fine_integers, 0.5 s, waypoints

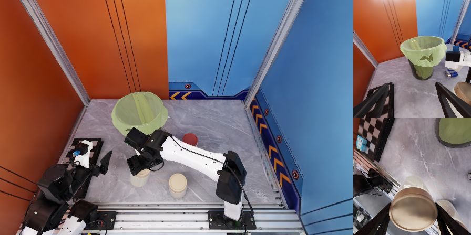R 175 84 183, 4 37 -93, 54 -79 -29, 83. L 207 245 275, 95 -25 -19, -28 -95 -14, 93. Camera -117 -61 868, 64 -1 -77, 0 -100 0
17475,8431,18250,-26723,-7795,-2006,8270,20663,24516,27510,23191,-4728,19462,9330

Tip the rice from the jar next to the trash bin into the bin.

19627,9100,14124,-29263,-8810,-2630,7272,20882,26057,24576,24666,-3667,17881,9380
